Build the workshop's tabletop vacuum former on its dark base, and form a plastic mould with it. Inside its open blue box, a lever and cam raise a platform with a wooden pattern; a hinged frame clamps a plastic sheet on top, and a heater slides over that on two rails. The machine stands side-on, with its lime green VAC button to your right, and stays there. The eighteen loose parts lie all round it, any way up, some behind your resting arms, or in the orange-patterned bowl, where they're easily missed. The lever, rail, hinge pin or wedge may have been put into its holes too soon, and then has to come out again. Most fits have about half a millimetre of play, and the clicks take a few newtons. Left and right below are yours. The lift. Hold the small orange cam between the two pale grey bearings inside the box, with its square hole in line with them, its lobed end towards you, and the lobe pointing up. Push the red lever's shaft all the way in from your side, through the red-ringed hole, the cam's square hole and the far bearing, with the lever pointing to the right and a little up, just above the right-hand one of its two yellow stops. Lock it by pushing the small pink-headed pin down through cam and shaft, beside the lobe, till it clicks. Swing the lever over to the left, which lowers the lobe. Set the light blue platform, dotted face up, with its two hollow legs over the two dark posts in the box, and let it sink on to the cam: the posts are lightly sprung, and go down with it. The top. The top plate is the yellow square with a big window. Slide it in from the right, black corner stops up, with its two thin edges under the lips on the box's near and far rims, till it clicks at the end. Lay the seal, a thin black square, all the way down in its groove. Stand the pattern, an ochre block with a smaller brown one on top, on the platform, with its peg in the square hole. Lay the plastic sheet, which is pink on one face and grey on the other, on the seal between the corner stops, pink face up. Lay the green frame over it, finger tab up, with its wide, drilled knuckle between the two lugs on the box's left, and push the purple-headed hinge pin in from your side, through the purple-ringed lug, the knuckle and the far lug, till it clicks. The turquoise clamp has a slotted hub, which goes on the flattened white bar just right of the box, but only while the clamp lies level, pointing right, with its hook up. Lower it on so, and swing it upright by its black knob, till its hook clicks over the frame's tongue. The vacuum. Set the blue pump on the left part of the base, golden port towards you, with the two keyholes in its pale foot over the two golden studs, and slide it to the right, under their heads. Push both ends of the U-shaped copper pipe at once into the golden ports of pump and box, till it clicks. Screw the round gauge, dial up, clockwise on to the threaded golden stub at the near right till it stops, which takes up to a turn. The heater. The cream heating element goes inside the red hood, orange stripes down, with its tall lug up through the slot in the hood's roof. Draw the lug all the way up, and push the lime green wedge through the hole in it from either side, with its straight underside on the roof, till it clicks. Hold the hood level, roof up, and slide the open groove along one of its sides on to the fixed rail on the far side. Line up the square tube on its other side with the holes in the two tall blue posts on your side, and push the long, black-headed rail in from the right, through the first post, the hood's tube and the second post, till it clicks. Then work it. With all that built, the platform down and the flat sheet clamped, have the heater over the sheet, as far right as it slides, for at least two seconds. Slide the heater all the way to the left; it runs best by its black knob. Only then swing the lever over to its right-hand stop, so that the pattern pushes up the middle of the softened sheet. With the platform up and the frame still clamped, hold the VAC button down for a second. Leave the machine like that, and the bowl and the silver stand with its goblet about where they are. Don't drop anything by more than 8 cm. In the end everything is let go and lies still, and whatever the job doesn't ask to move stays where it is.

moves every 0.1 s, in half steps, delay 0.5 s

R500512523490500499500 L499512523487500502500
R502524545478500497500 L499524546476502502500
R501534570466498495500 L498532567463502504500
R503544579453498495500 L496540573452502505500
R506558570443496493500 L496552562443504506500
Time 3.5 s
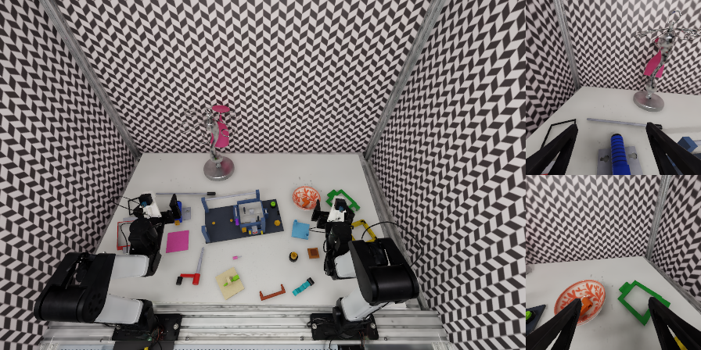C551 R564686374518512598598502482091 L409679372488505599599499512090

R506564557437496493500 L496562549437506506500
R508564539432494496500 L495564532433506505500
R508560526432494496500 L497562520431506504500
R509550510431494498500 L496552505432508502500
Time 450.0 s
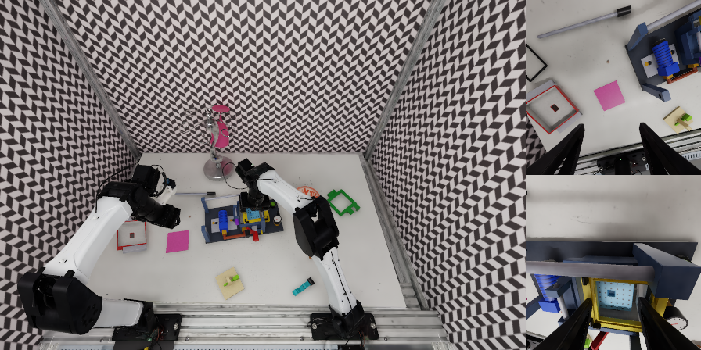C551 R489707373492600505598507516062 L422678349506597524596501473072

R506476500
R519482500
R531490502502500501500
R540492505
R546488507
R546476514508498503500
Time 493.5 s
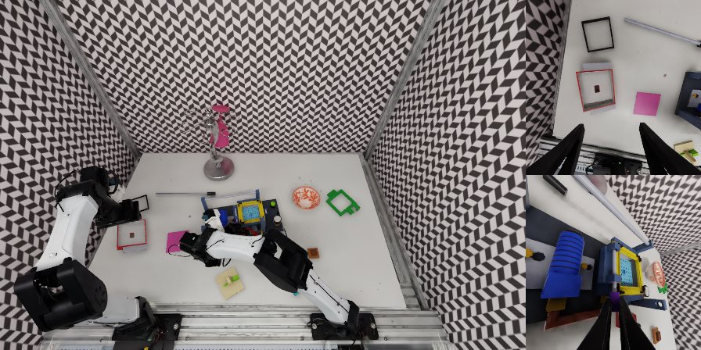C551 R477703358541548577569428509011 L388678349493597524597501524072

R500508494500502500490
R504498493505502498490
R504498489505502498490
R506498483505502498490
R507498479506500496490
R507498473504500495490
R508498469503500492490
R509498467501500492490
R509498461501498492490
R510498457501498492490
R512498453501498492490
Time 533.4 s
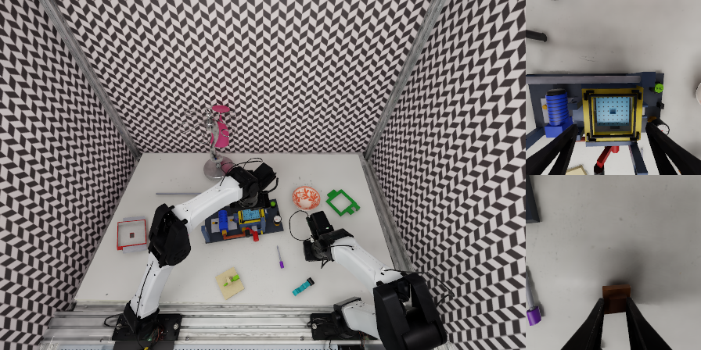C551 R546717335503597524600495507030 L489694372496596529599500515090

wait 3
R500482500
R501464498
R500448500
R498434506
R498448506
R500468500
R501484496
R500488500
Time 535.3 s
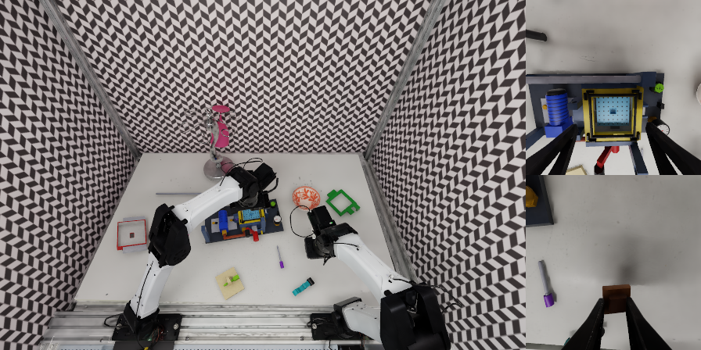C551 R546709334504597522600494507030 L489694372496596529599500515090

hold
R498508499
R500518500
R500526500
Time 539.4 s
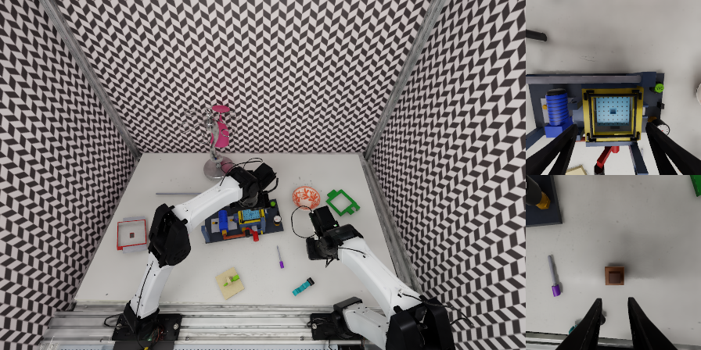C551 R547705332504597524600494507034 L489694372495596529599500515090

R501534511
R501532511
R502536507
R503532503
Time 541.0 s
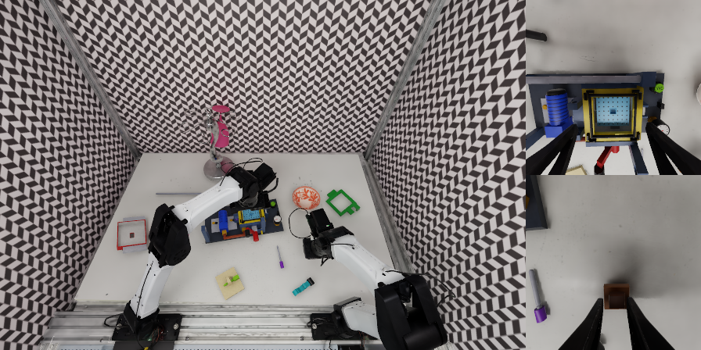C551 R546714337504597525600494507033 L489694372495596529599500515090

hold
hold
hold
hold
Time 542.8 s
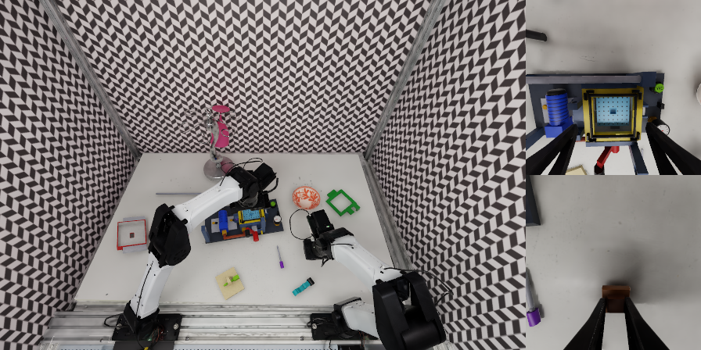C551 R546716336503597524600495508027 L489694372495596529599500515090

hold
hold
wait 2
R499502497498498499490
R499502497498500499490
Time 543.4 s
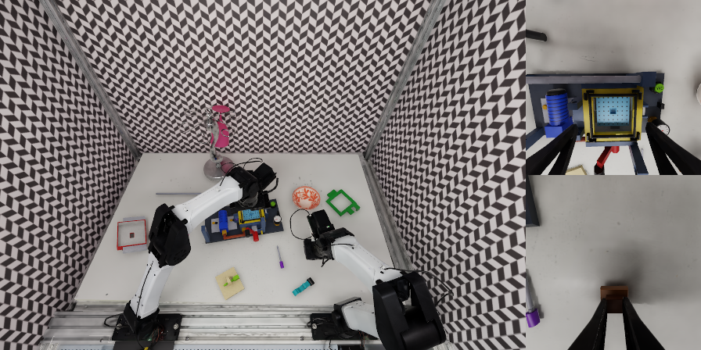C551 R547716337504597525600495507022 L489694372495596529599500515090

R499502497498500499491
R501502498
hold
R501484498
R501466498
R501448496
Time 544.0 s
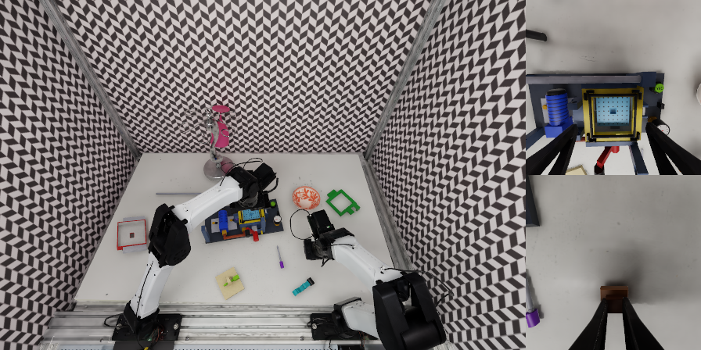C551 R547716337503597525600495507021 L489694372495596529599500515090

R499432502
R498436512506500500490
R499452515506500500490
R501470511
R500474513506500500490
R498472518508500501490
R497472520511500499490
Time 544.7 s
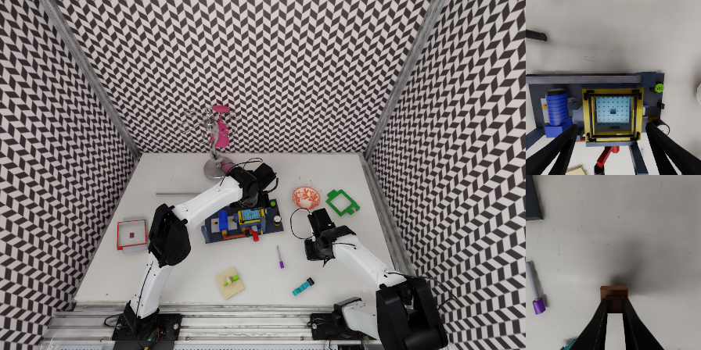C551 R547713334503598521600495508021 L489694372495596529599500515090

R497474520511500499490
R499482515508500501490
R502492507
R503498503
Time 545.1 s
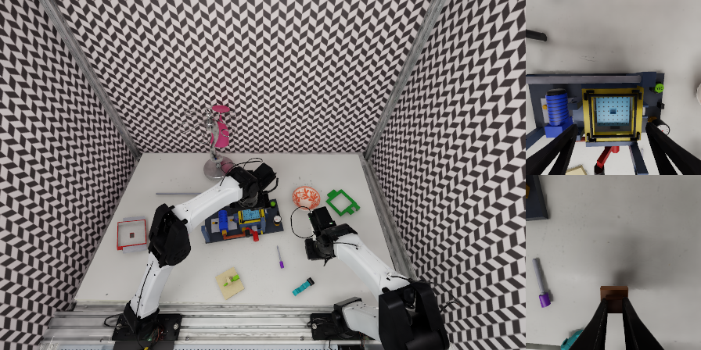C551 R547711333503598520600495508021 L489694372495596529599500515090

hold
hold
R501476503 L496476501
R501452504 L493454502
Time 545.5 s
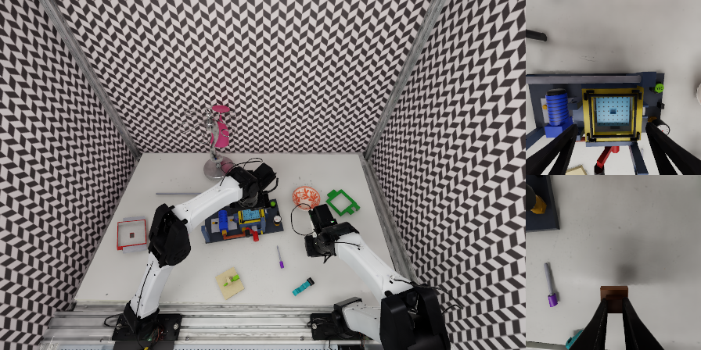C551 R546708336502597524600496508021 L489694372495596529599500515090

R494430511 L465446503
R489422513 L439448506498500499500
R490436505495500496490 L419460502
R478454514491500495490 L411452499
R467474523487500494490 L417446490502506494500
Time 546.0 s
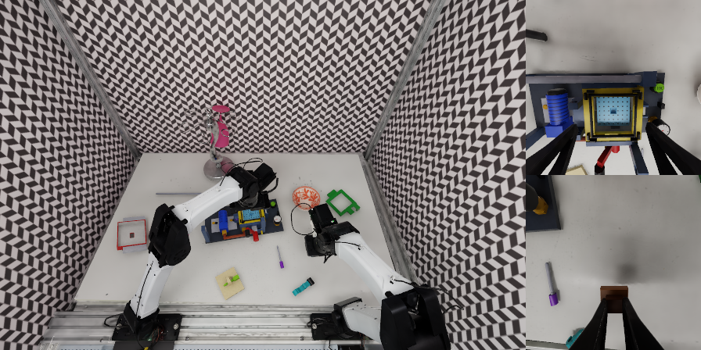C551 R546706336502597524600496508021 L489694372495596528599500515090

R458480536487502495490 L422446488503508492500
R451486545491502497490 L425452489503508491500
R446488547494504498490 L427458490504508489500
R443494548494504498490 L427466486503508491500
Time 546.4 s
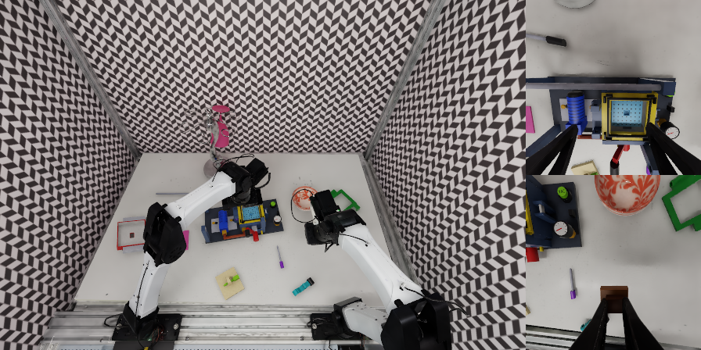C551 R544692341501596530600496509021 L480691373492596526598504518090

R440500547494504498490 L429470480503508491500
R437506548496504499490 L432470477506508489500
R436508546 L433474473506510489500
R432512544 L434478469508510490500
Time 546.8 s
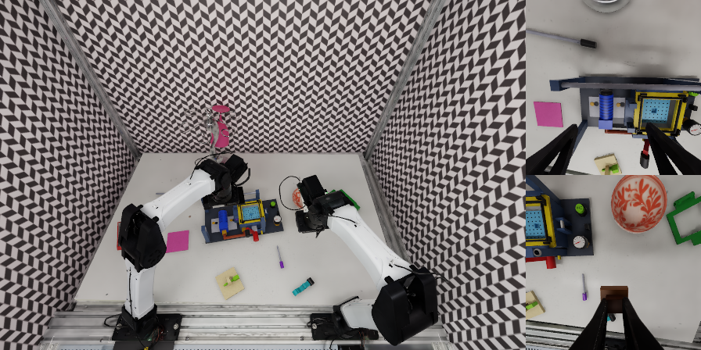C551 R536686348502596527599495512021 L464687371490597523598506518090

R428516543497504497490 L437482468508510490500
R427520541 L438486466508510490500
R427526534497504497490 L443490463508508490500
R428530532497504497490 L444494460510508491500
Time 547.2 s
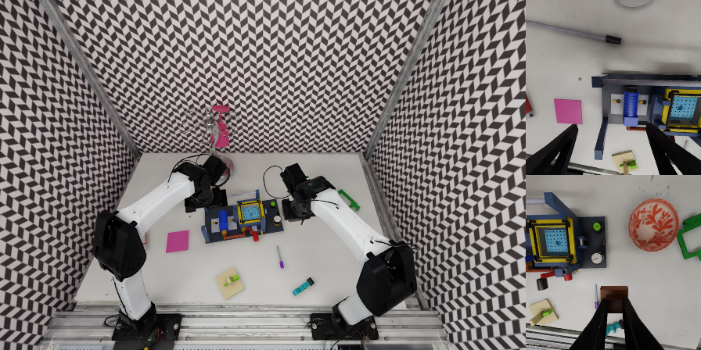C551 R525684357501596527599495513021 L450687366490597521598506518090

R428532530497504497490 L447498458509510492500
R425540527497504497490 L452506456509510492500
R426546523497504497490 L455512457510510491500
R428552520495504496490 L460520457510510491500
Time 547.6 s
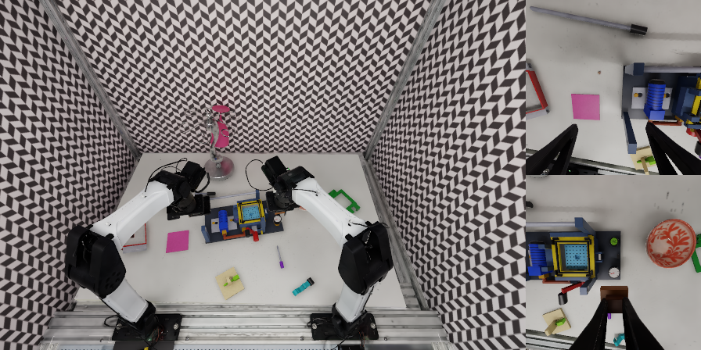C551 R513684365500596528599495515021 L437687359491597520598505517090

R438560515497504497490 L474528472510510491500
R452562511497504497490 L487532487511508491500
R466562507497504497490 L498532499511508491500
R473552512 L502522505513508492500
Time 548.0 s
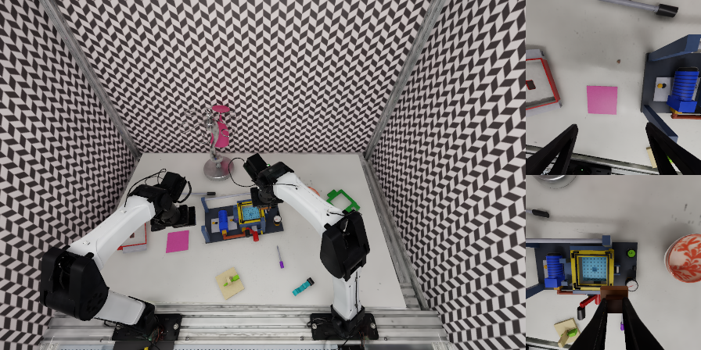C551 R500686370500596528599496516021 L426691350492598520598505517090

R481548512 L507512517515506493500
R486544510 L509506524515506493500
R489544507 L511506525513504494500
R495552502 L510508520511504493500
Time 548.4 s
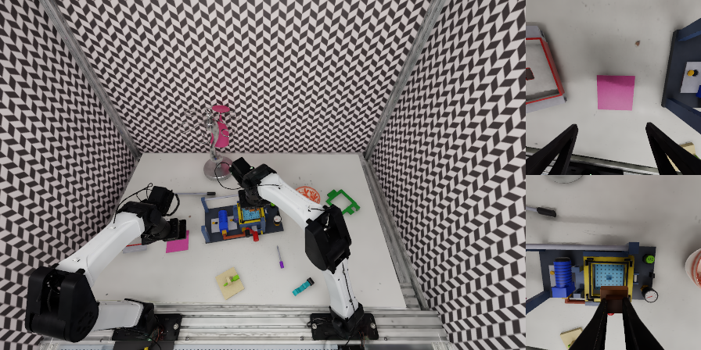C551 R491692371500596527598495517021 L419698342492598519599505515090

R496554499 L509512518508504494500
R496548499 L507508515506504494500
R496544501 L508502513506502494500
R496546499 L508496513506502494500
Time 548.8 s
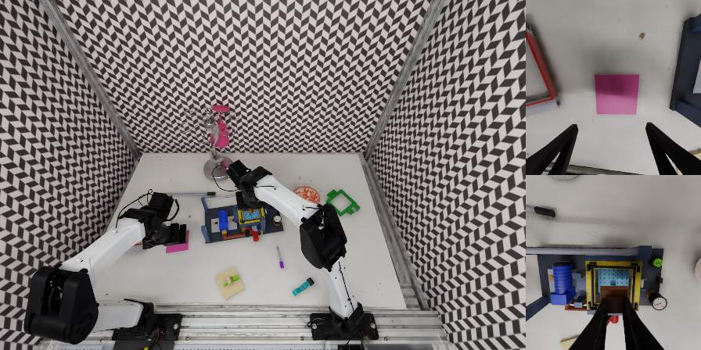C551 R488696373500596527599496517021 L418703342493598521599504514090

R499548497498504495490 L509494511506502494500
R499550496496504494490 L509494510504502493500
R499546497498504495490 L508494507504502493500
R499542497498504495490 L506496506504502495500
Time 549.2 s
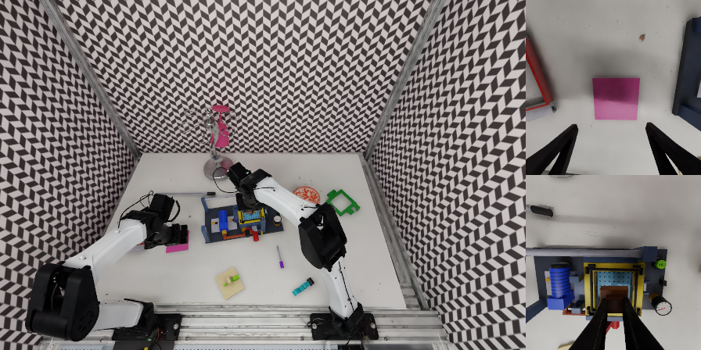C551 R488698373499596528599496517021 L418705343494597522599504513090

R499542496496504494490 L504496506
R499538496496502494490 L503496503
R499538496495502496490 L502496501
R499538496495502496490
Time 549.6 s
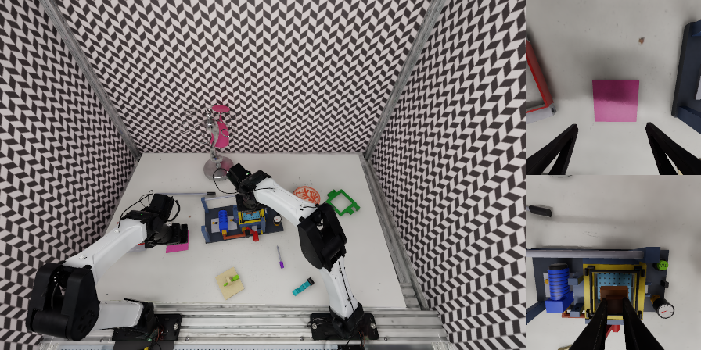C551 R488699373499596528599496516021 L419705344494597523599503514090

R501534496497502497490
R501522498
R500508500
R497498501
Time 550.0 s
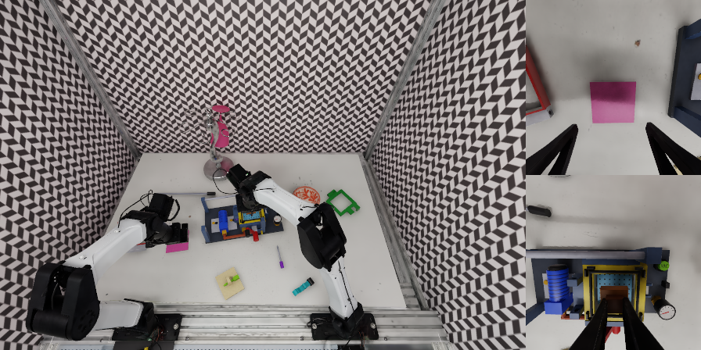C551 R488700373499596528599496516021 L419705344496597524599501513090

R499496502
hold
hold
hold
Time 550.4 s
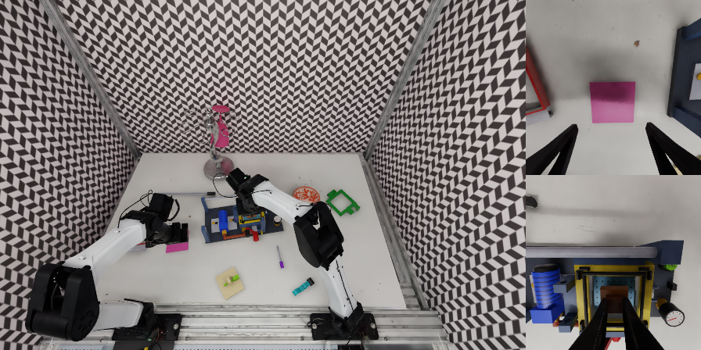C551 R488705373501596526599494515021 L419705345496597524599501513090

R504500501499502497490
R506500502
R506500502
R506500502
R506500502
R504500501
R504500501
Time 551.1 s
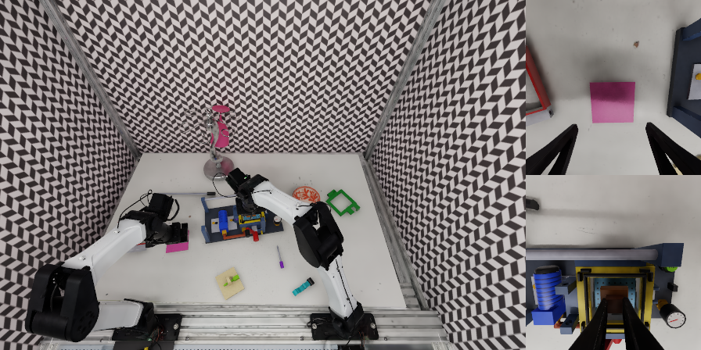C551 R488705373501596527599495515021 L419704345496597525599501513090

R506500500
R504500501
hold
hold
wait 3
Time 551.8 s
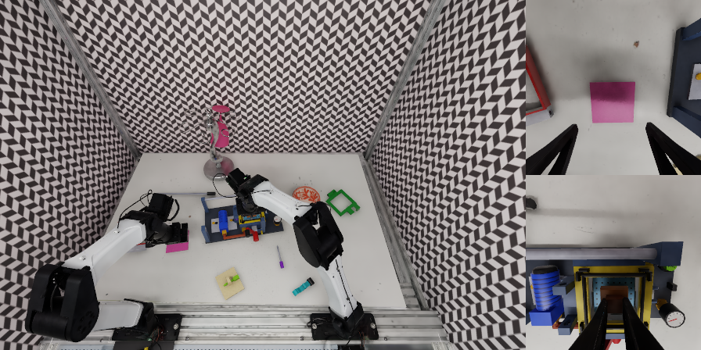C551 R488705373502596527599494515021 L419704345496597525599501513090

hold
R499500502
R499504502
hold
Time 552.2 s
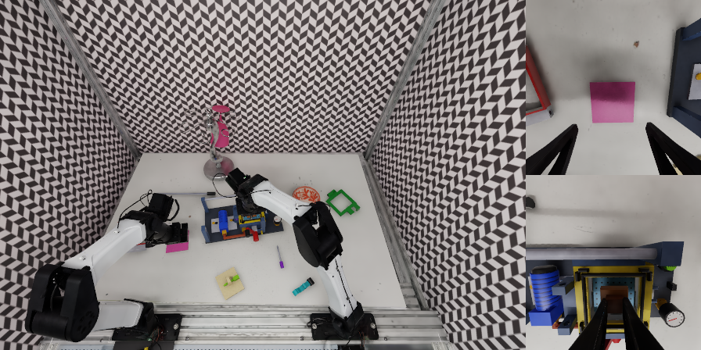C551 R488705373502596526599494515021 L419704345496597524599501513090

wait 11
R501506498
R501510498
R503512499
R503514497
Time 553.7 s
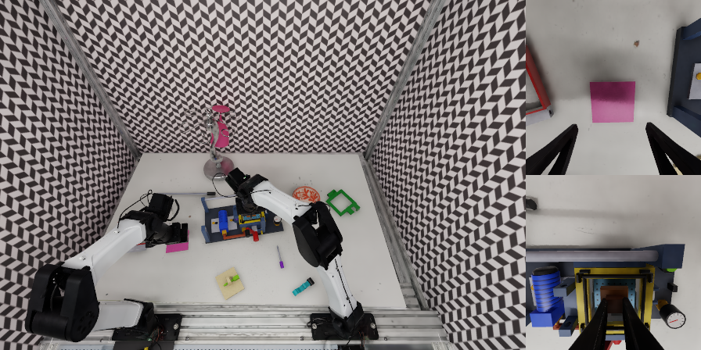C551 R488705373502596527599494515021 L419704344496597524599501513090

R503510497
R501506498
hold
hold
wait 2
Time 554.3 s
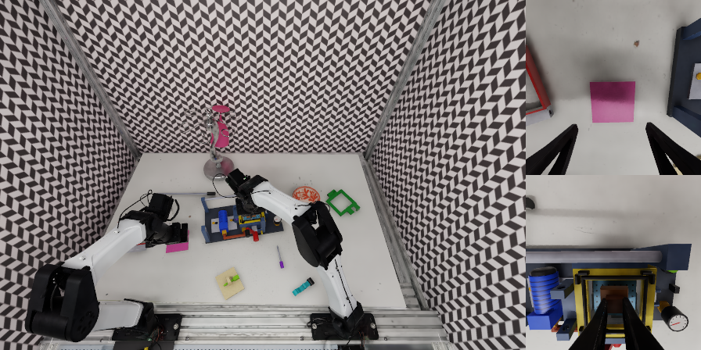C551 R488707373502596527599494515021 L419704344496597524599501513090

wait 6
R503506499
R503508499499498502490
R500506500
R500504500
hold
hold
hold
hold
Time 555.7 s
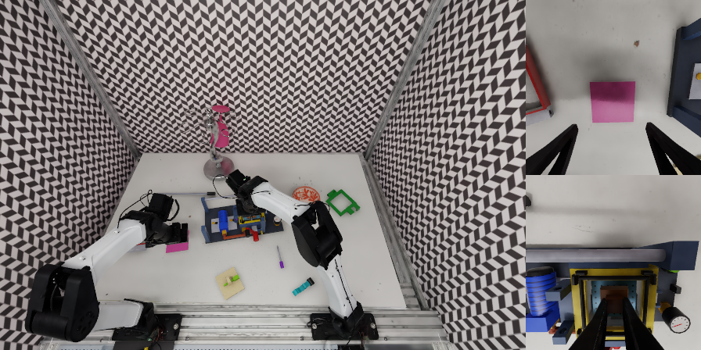C551 R488707373502596527599494515021 L419704344496597524599501513090

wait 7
R500504500501498503514 L504506499
R500504500501498503509 L506510500502502501500
R500504500499498502505 L503520503
R503504497 L501528511
R504496495 L502532518
R502488494 L501536522
R502472494 L501538522
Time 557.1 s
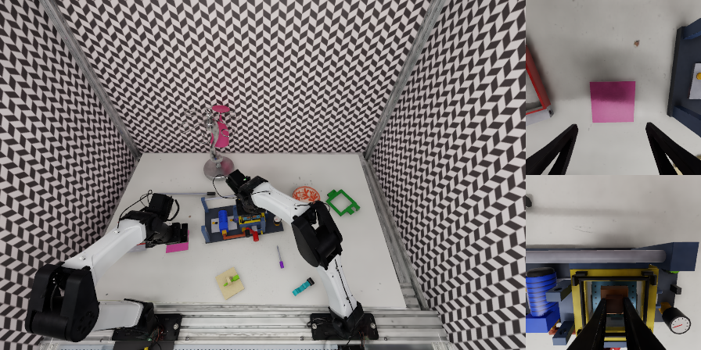C551 R488707373502596527599494515027 L419705344496597524599501513090

R504456495 L503538522
R504440495 L503530522
R501428498 L502524520
R498438499 L500518517
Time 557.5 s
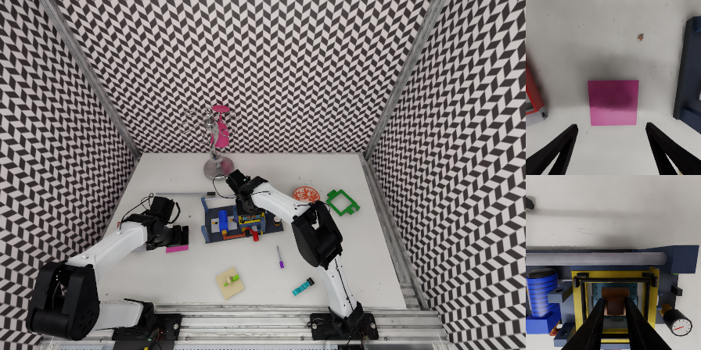C551 R488707374501596528599494515029 L419709344496597524599501513090

R499456496 L502518513
R502468494 L501520511
R499470497 L501522511
R498470499 L499516510
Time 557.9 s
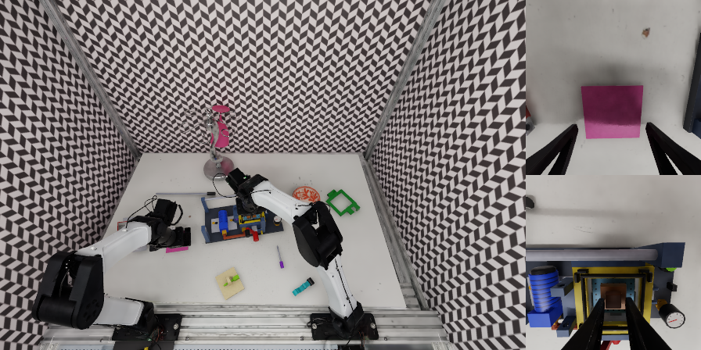C551 R488705373502596527599494515029 L419714345496597524599501513090

R496468501 L499512508
R497472503 L499508508
R497476501 L500508506
R500484500 L499508504500500500496
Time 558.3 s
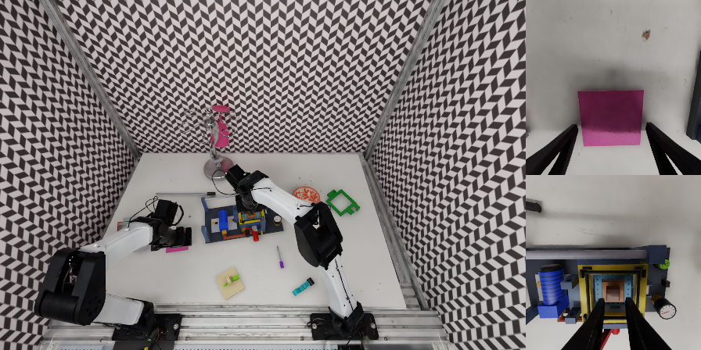C551 R488702373503597526599493515029 L420715346496597525599501513090

R500486500 L499508504
R499486502 L499508504
R499486502 L499508504
R499488502 L499508504
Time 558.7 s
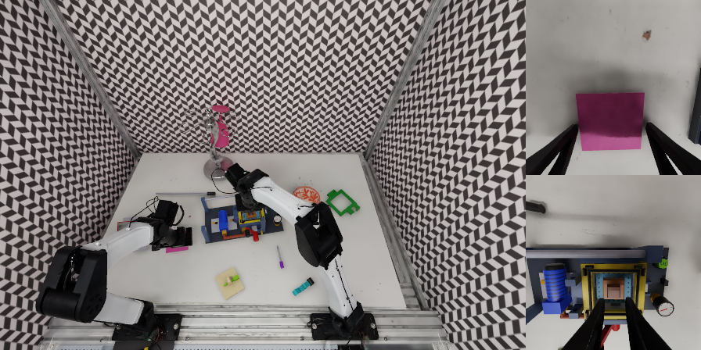C551 R488700373502597526599494515029 L420716347496597525599500512090

R499494502 L499508504
L499508504498500499494
L499506504498500499494
L501506503
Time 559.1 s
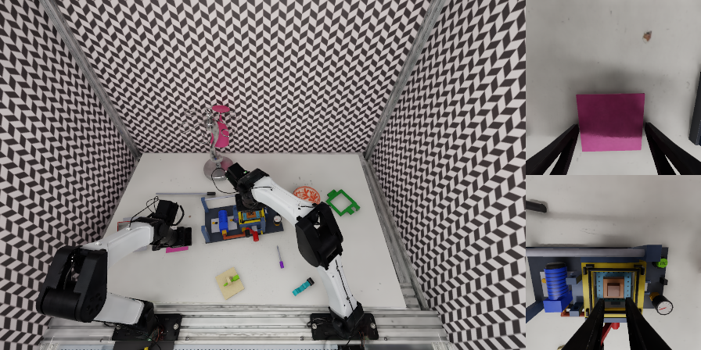C551 R488699373502597525599494516029 L420716347496597525599501513087

L500508500
L500506500
L500506500
L500506500498500499493
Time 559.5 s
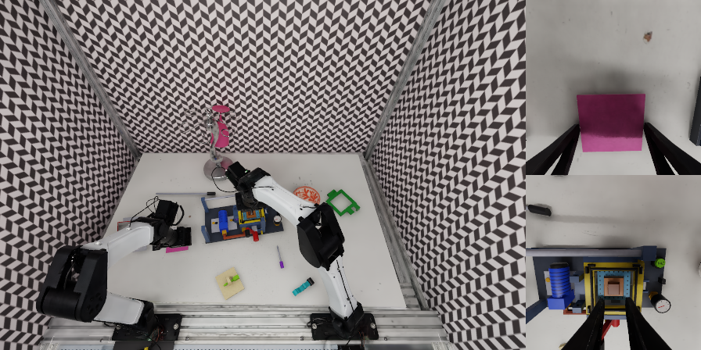C551 R488698373501596526599495516029 L419716347496597526599501512083

L500506500498500499493
L500508500498500499493
L500506500498500499504
L500506500
L500492500
L500480500
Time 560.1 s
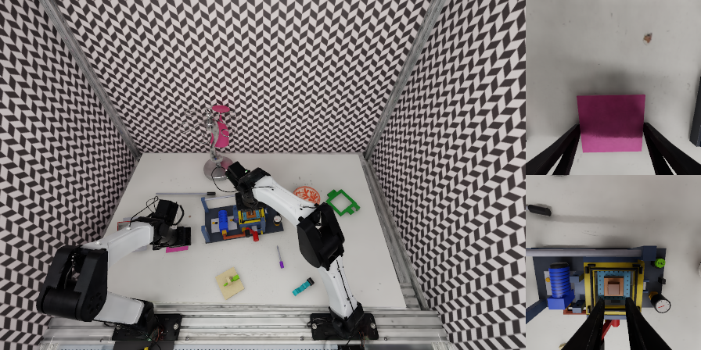C551 R488698373501596526599495516029 L419716347496597526599501512082

L500470500
L500470500
L501464503
L503462503
L502458505
L504454506
L504452506
L504452506
